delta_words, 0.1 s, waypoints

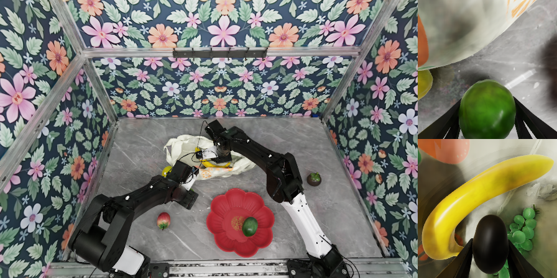R 53 846 588, -5 94 34, -17 -35 92, 51. L -95 848 387, 19 94 29, 84 0 -54, 71. Camera 882, 0 78 63, 100 0 0

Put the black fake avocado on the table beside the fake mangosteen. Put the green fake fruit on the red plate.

R right 3 down 8 near 3 tipnear 1 tipright 1 close 11 L away 1 ccw 1 close 10
